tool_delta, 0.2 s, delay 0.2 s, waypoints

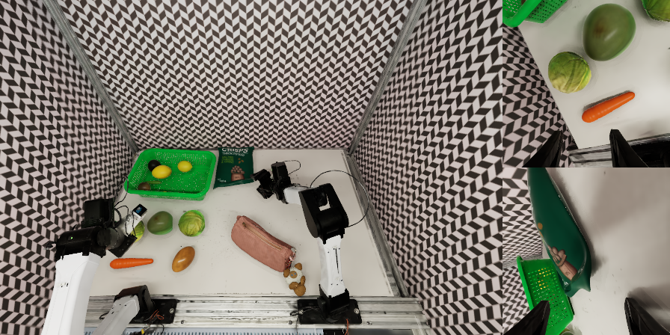R 10 845 608, -61 56 56, 40 83 -39, 70. L -425 705 292, -23 89 40, 79 41 -46, 46. Camera 890, -1 77 64, 100 1 0

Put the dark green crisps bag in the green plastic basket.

R495495518502498500499 L500501501500500500501
